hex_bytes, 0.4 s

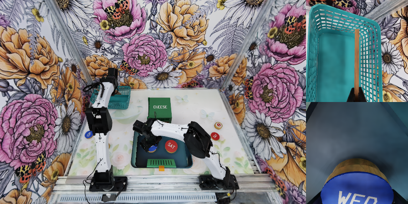R -23 848 343, 1 100 0, 75 -1 66, 82. L -340 702 698, -48 75 46, 5 -50 87, 5. Camera 886, -1 77 64, 100 2 0

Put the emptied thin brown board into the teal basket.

7E880C82D7F17EC7FE0116CD7769FD80B7FC807FFF
